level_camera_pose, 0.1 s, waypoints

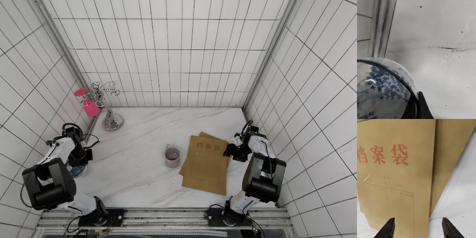R 291 818 414, -31 93 18, 92 34 -18, 60. L -500 810 364, -16 99 0, 92 15 38, 5. Camera 899, 0 77 64, 100 0 0
R573704353469593518592534482060 L375703341484599500592515538005

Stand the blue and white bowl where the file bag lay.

R573705353469593518592534482060 L388703344484599499588515545000
